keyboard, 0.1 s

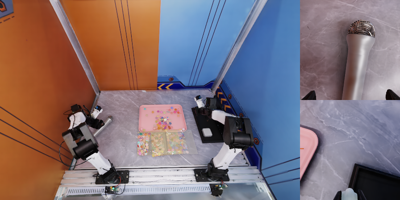R 362 818 608, -21 70 69, 95 -3 31, 17. L -396 800 478, 21 88 43, 90 -1 -43, 81. Camera 887, -1 75 66, 100 2 0

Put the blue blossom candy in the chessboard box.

R> d9 f9 w1 k1 e1 x4
